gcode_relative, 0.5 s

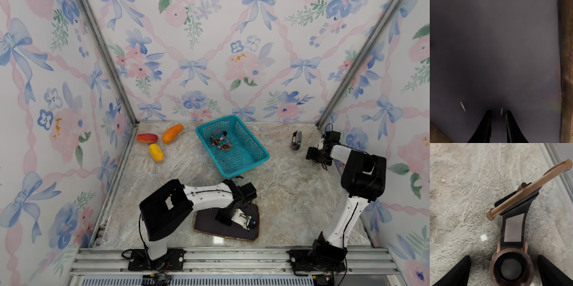R 483 -463 16, 47 -17 -87, -35 -94 0, 75. L 151 37 32, 1 0 -100, -89 46 -1, 18. Camera -125 106 871, 63 -2 -77, 0 -100 2

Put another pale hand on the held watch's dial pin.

T1 G91 G1 X0.2 Y-0.4 Z1.1 A-0.1 B0.0 C0.0 S74.4
T2 G91 G1 X0.2 Y-0.6 Z1.0 A-0.1 B-0.1 C0.0 S18.3
